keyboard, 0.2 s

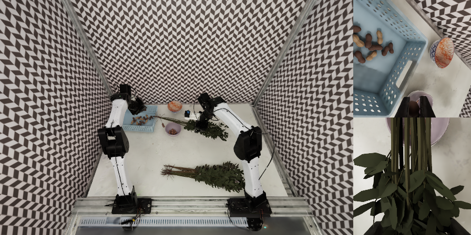R 112 745 526, -35 94 6, 20 1 98, 72. L -230 710 652, 39 79 46, 69 -59 42, 13. Camera 888, -2 78 63, 100 2 0

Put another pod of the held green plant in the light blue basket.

R> x4 L> a23 f18 w5 i1 q1 j4 x4
